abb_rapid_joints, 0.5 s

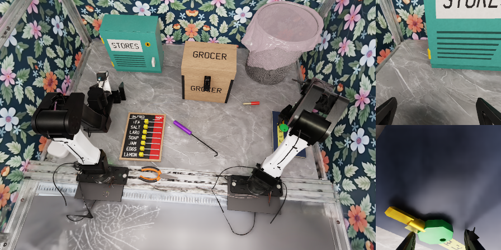R joints -30 107 70 -62 -3 15, 255 -443 34, -13 11 -98, -70 -71 2, 54. L joints 3 93 16 64 -3 1, 381 335 97, 96 11 -25, 10 -99 -4, 94. Camera -197 -49 878, 46 3 -89, 7 -100 0
T_ROB_R: MoveAbsJ [-30.0,107.0,70.2,-62.1,-2.8,15.4], vmax, fine, tool0;
T_ROB_R: g_MoveTo 53.9;
T_ROB_L: MoveAbsJ [3.3,93.3,15.7,64.0,-3.3,0.5], vmax, fine, tool0;
T_ROB_L: g_MoveTo 94.0;

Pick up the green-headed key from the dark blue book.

T_ROB_R: MoveAbsJ [-30.0,107.7,70.2,-61.4,-3.6,15.6], vmax, fine, tool0;
T_ROB_R: g_MoveTo 54.4;
